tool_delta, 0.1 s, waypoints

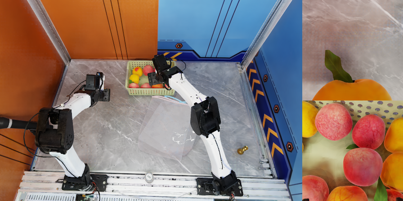R 33 825 639, -15 81 57, 97 0 25, 84. L -274 864 558, 3 81 58, 100 2 -7, 58. Camera 933, -1 86 51, 100 1 0

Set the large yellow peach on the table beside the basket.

R502500498500501500499 L488502520498495501494
